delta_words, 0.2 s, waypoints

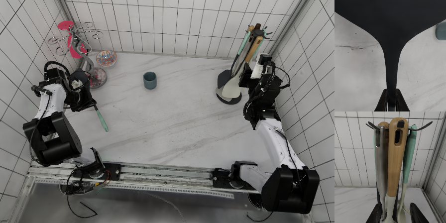R 351 556 551, 9 4 100, 100 -3 -9, 36. L -321 742 484, 34 86 37, 82 -47 33, 10. Camera 867, 2 86 51, 100 -3 0

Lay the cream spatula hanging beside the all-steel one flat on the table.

R right 2 up 9 away 2 tipaway 2 close 1 L left 34 down 21 near 28 tipnear 9 cw 8 tipleft 6 close 10
